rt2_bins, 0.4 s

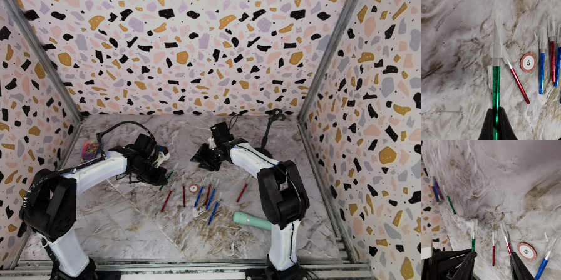R 397 -42 107, 23 64 -73, -21 -70 -68, 40. L 329 89 73, 13 -42 -90, -40 -85 33, 7. Camera -136 -75 877, 64 -2 -76, -2 -100 1

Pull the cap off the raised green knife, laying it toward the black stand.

0 134 135 128 132 131 118 152 137 118 130 120 133 130 255
